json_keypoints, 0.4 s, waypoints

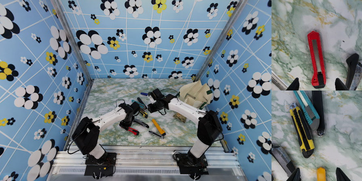R 329 -53 117, 31 25 -92, 43 -90 -10, 51. L 205 136 81, 5 4 -100, 88 -48 3, 52. Camera -120 71 885, 64 0 -77, 1 -100 0
{"right": {"points": [291.7, -83.2, 227.1, 313.3, -21.0, 120.7, 343.9, -84.5, 113.4]}, "left": {"points": [199.2, 131.1, 200.4, 236.8, 118.7, 81.6, 174.1, 153.3, 79.8]}}

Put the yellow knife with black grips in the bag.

{"right": {"points": [294.7, -43.3, 179.6, 313.7, 22.3, 74.6, 361.7, -30.7, 74.6]}, "left": {"points": [207.2, 137.5, 189.1, 239.8, 124.6, 68.8, 171.9, 150.7, 69.5]}}
